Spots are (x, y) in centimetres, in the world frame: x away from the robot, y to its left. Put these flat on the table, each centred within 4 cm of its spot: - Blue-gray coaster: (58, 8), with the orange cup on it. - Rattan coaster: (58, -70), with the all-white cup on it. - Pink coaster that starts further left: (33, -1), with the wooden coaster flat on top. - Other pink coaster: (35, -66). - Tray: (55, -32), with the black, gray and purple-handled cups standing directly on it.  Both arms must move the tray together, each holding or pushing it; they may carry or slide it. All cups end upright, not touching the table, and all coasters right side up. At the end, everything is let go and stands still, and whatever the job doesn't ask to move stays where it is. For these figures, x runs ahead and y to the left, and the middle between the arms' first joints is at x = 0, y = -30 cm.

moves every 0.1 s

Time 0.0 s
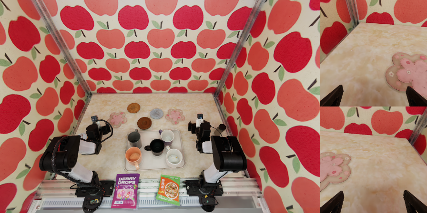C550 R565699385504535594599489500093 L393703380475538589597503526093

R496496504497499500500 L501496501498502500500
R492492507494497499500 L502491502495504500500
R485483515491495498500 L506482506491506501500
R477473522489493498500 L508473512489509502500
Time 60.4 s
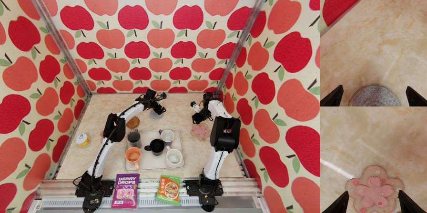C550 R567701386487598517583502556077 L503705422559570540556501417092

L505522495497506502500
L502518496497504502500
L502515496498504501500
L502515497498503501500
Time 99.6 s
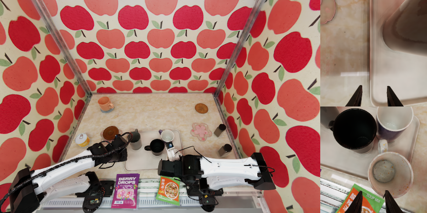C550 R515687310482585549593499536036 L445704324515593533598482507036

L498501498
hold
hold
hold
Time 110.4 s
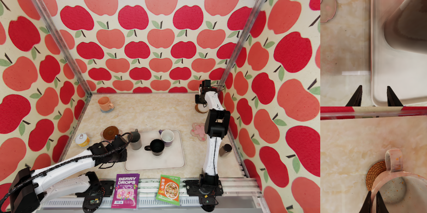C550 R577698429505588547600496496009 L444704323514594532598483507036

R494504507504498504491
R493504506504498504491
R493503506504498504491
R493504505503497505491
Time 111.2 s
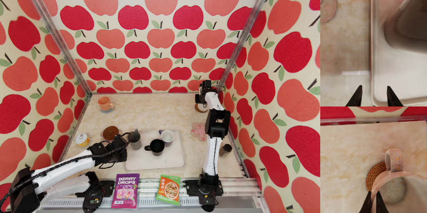C550 R577698430504586551600498496009 L444704323514594532598483507036

R494504499499498503491
R495504499
R496504498
R497504498
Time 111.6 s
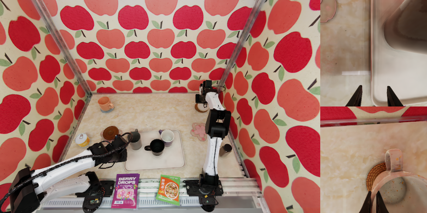C550 R577698431502586552600500497009 L444704323514594532598483507036

R497504498
R497504498
R498504498
R498504498
R498504498
R498504498
R498504498
R498504498
R498503498
R498503498
R499503498
R499503498
R499503498499500500527
R499503499499500500527
R500502499499500499521
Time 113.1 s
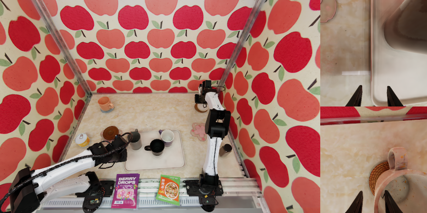C550 R575698430499586551600501498035 L444704323514594532598483507036

R505501501
R507491502
R507483502
R507472502
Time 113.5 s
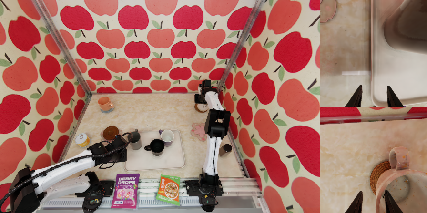C550 R575697430499587549600502499036 L444704323514594532598483507036

R507462502502502498500
R506456500502502498500
R506455497
R499469480498501499500
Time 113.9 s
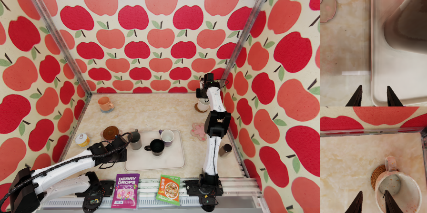C550 R575683432499585553600501499036 L444704323514594532598483507036

R493484463495501500500
R485497443493500501500
R479487439498499502500
R477474443504499502500
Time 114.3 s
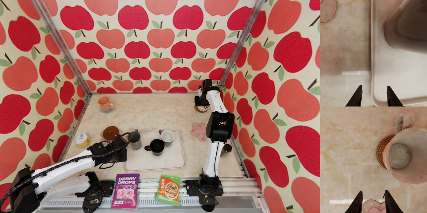C550 R571690414497593537600503500036 L444704323514594532598483507036

R477470450508499502500
R478477452508500502500
R478486450506500503500
R477492449504500503500
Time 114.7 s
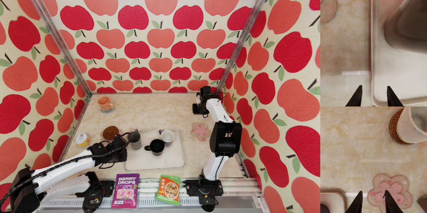C550 R561687391493593535600506503036 L444704323514594532598483507036

R477493449504500503500
R477495449504500503500
R477497448504500504500
R478502448503500504500
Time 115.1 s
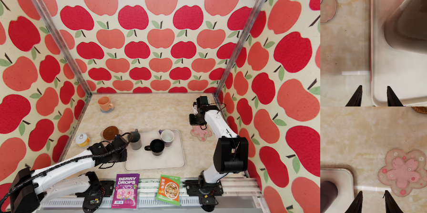C550 R553690371489594531599509505036 L444704323514594532598483507036

R478505448503500504500
R478510450502501504500
R479513451502501504500
R481515458502502504500
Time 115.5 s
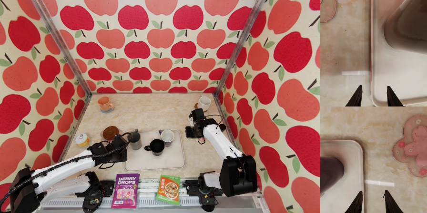C550 R546695352485595527599513508036 L444704323514594532598483507036

R484516463502502504500
R487514472503503503500
R489513478503503503500
R492510486504503503500
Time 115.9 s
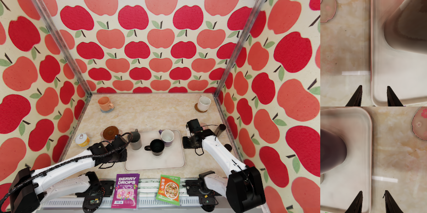C550 R541702339483596523598515509036 L444704323514594532598483507036

R495508492504503502500
R498502499505503502500
R499498503506503501500
R501496506506503501500
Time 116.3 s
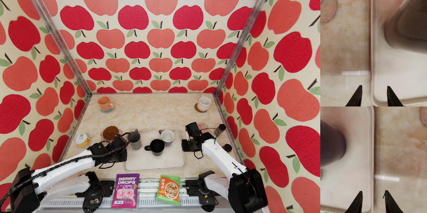C550 R539704337482596523598517508036 L444704323514594532598483507036

R501496506506502501500
R502497505505502500500
R502497505505502500500
R502497504504502500500
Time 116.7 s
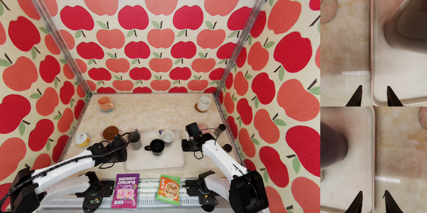C550 R539704337481595525598518508036 L444704323514594532598483507036

R502498504503501500500
R502499503
R502500501
hold
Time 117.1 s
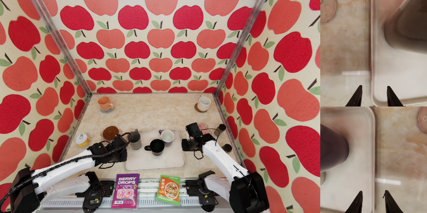C550 R539703338481594527598518508036 L444704323514594532598483507036

hold
hold
hold
R498506501 L500507502
R497513501 L501513504
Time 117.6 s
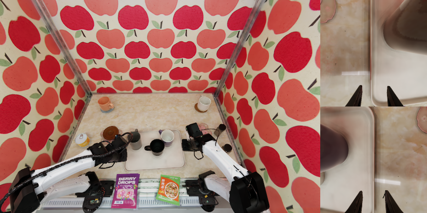C550 R539704338481594528598517508036 L445704324515593532598482506036

R496520503 L501521505
R495522504 L498528504499501502500
R495516505 L498523503
R494512507 L500519503
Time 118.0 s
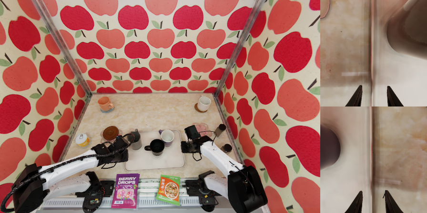C550 R539710338482595526598517507036 L445710325514594532598483507036

R494511507502501501500 L501516504
R495512506 L499518503
R496512504 L498518501499502501500
R496508504 L498514500
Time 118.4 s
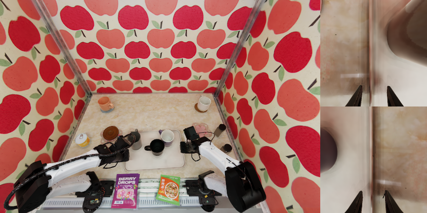C550 R538714339482594527598517507036 L446713326514593533598483506036

R496507504 L498513500
R496508503 L498514500
R497510502 L497516499
R497508501 L496514498
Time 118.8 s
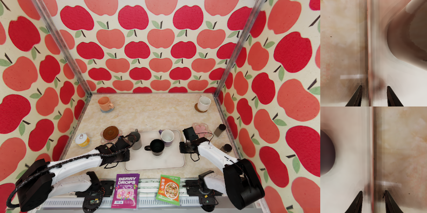C550 R538716339482594528598517507036 L446716327515593533598482505036

R497505502 L496511498
R498503502 L497508497
R498503500 L496509496
R499503499 L495509495497501502500
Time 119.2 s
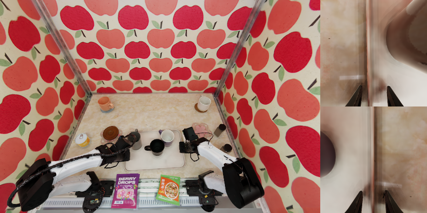C550 R537716340481594529598517507036 L446716328516593534598482505036

R499503499499501500464 L495509495497501502464
R499503499499501500464 L495508495498501502464
R500502499499501500486 L496506496498501501484
R498503497498500501495 L499506495498502501500
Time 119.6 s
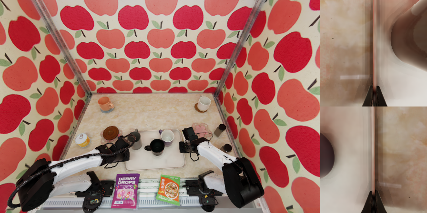C550 R538716340482594530598516507006 L445716328514593534598483506006

R498503497498500501495 L499506495498502501495
R498502497498500501495 L499506495498502501495
R498502497 L499506495498502501495
R498502497 L499506495498502501495
R498502497 L499506495498502501495
R498502498 L499506495498502501495
R499502498 L499506495498502501495
R499502498 L499506495498502501495
R499502498 L499506495498502501495
R499502498 L499506495498502501495
R499502498 L499506495498502501495
R499502498 L499506495498502501495
R499502498 L499506495498502501495
R499502498 L499506495498502501495
R499502498 L499506495498502501495
R499497499 L499500498498502501495
R500492500 L499494500498502501495
R500488500 L499490500498502501495
R500484500 L499486499498502501495
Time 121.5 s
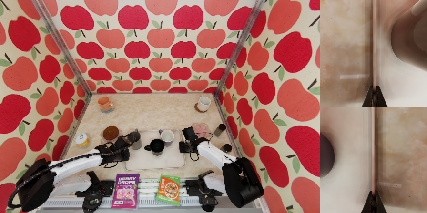C550 R537716340482594529598516506006 L445716328515593532598482506006

R500484503 L501486502
R500486506 L501487506
R499487513 L500489513
R499488519 L500490518
